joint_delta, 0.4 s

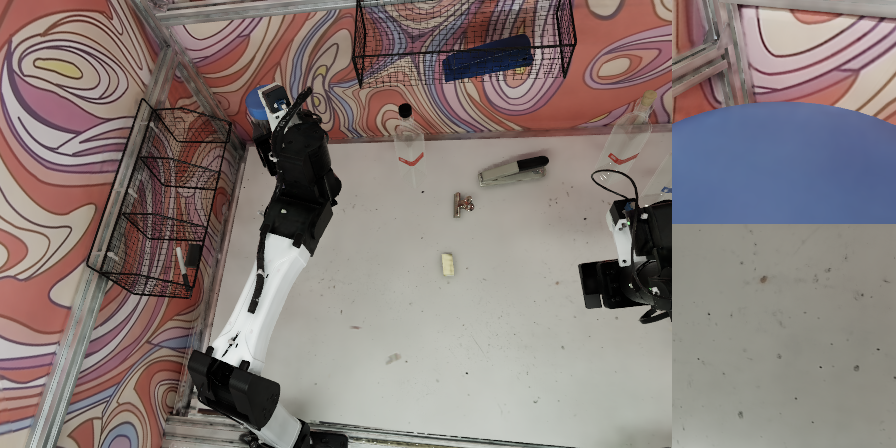R joints 13 78 90 -79 2 3, 282 -247 273, 38 5 -92, 16 -99 1, 93. L joints -16 99 101 -9 -52 1, 498 297 434, 80 59 -9, 58 -81 -12, 60. Camera -7 2 1064, 43 23 -88, 10 -97 -21

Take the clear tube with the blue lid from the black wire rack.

R502500501498497502500 L431426376620510497485
